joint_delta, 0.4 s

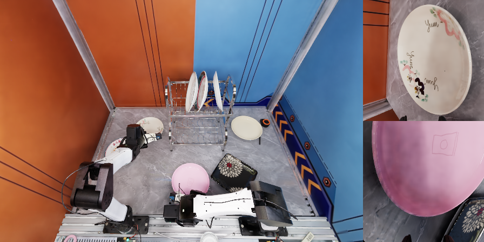R joints 88 106 73 -69 33 16, 101 -24 86, 55 -21 -81, 79 -19 58, 27. L joints -5 90 46 6 -2 77, 429 274 117, 79 -2 -61, -60 -16 -78, 27. Camera -114 35 889, 64 3 -77, 1 -100 -2

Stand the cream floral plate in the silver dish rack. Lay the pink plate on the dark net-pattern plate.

R502512536554450431501 L502534485506492560501
